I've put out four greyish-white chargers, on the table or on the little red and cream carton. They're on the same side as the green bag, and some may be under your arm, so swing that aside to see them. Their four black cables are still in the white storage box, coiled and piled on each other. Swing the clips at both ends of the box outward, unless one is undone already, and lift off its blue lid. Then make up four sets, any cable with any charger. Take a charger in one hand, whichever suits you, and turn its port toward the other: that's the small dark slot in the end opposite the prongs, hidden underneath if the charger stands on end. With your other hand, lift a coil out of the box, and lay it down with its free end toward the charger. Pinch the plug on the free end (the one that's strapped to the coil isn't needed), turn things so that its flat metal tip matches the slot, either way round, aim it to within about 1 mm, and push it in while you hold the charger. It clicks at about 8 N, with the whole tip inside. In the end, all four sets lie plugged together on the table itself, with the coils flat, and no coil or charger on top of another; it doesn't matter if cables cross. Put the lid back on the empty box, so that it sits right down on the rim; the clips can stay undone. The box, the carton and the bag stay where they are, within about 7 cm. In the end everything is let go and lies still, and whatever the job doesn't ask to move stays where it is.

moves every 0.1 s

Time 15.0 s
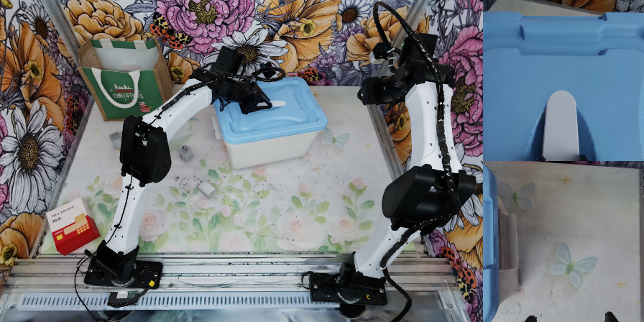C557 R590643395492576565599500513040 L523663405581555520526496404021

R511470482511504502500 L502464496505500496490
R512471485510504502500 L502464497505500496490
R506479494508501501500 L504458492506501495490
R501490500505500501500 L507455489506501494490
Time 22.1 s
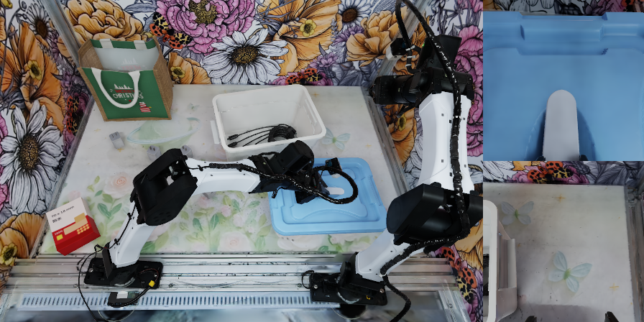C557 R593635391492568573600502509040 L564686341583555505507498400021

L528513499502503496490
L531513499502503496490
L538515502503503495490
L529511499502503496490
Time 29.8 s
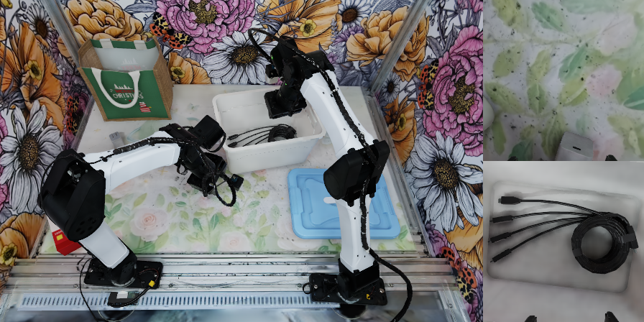C557 R528661392487593533594500534040 L484690348534594503456519412054

L470498512493517510500
L472499511492517510500
L478498504494513507500
L480497500494512506500
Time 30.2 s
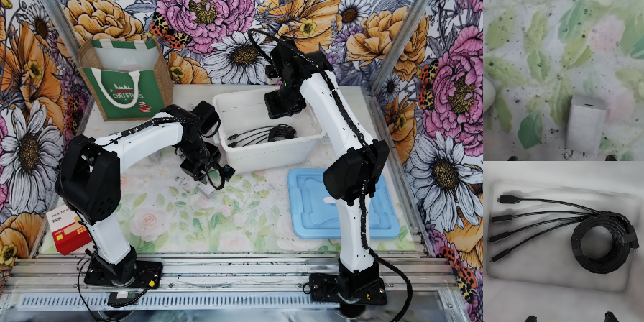C557 R528662392488594533594500534040 L478690355526596496444511418054

L482497498494511505500
L484497502494509505500
L484498502494507504500
L485498499495506504500
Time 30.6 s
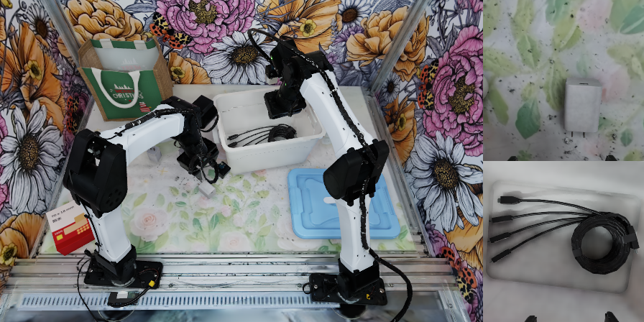C557 R528662392487594533594500534040 L475690358521597491437507423054

L487497498495506503500
L488497498495505503500
L489497499495505503500
L489498498495504503500
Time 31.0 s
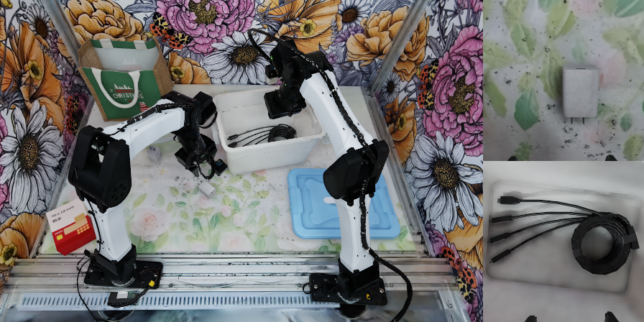C557 R528662393487594533594500534040 L473689360518598489433504426054

L490498495495503502500
L492499493495502501500
L493498492496501500500
L495498493496500500500
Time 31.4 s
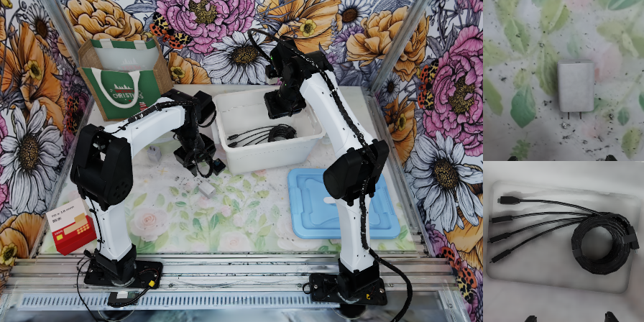C557 R528662393487594533594500534040 L472689360516598488432502427054

L495498494496500500500
L495498494496500500500
L497499494497500500500
L499499495
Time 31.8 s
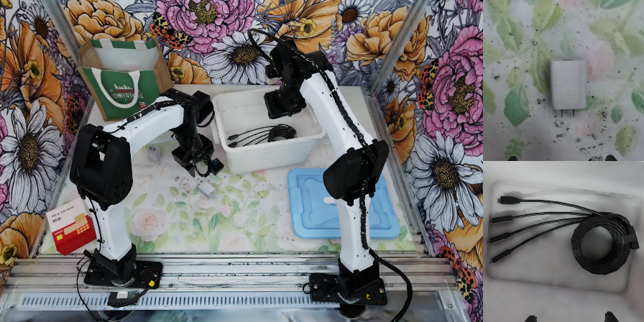C557 R528662393487594533594500534040 L470689359515598486432500427054

L501499496
L501499497
L502500498
L502500499
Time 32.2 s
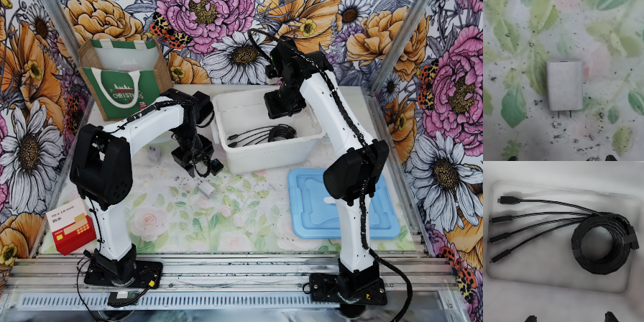C557 R528662393487594533594500535040 L470689359515598485432499427054

L502500499
hold
hold
hold
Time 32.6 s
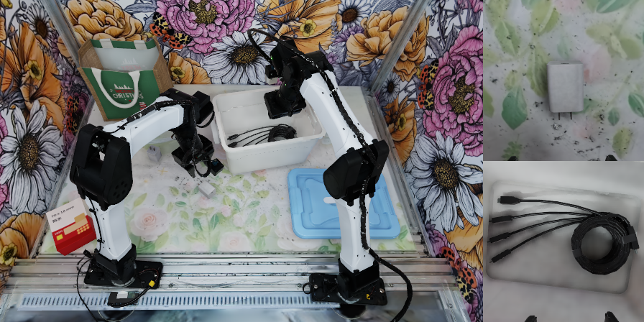C557 R528662393487594533594500535040 L470689358516598484432499427054

hold
R501514503 L494501492499495500500
R501528507499499500500 L488503485499490501500
R502541508499498500500 L483503479498485502500
R503523508 L487497487501487501500
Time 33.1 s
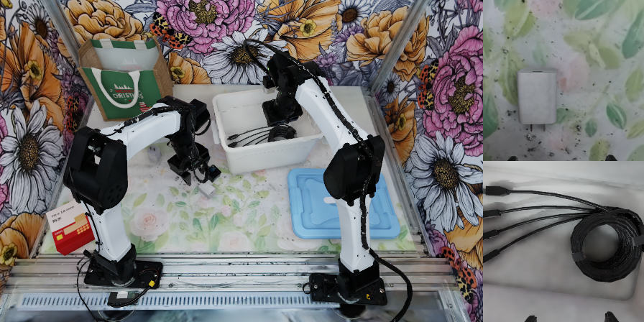C557 R528674393490595528593499536040 L467691352514597481437494423054

R503520511504498502500 L488495490502486501500
R501517514506498504500 L486498488502484501500
R501526513504497503500 L482501482500482502500
R500516509504498503500 L486499488501485501500
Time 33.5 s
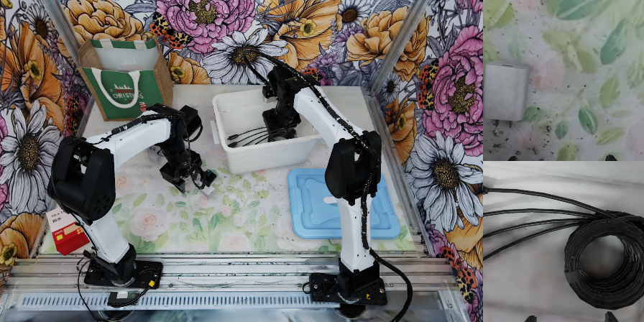C557 R530684396490595528593499537040 L462692346515597481448492415054

R500517511504497503500 L494496497499472504500
R500526512503497503500 L499497503497457506500
R501529509501497502500 L499498503496454507500
R501531507 L499498503494443509500
